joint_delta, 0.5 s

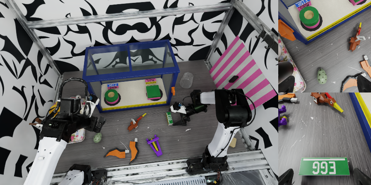R joints -4 110 52 -40 -54 -99, 277 -188 32, -2 82 -58, 100 2 -1, 95. L joints -12 55 57 -57 10 16, 237 225 219, 50 -29 -82, -50 -86 0, 95. Camera -93 30 889, 56 -4 -83, -10 -99 -3

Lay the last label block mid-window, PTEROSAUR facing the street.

R527511467596496557501 L500500500500500500501
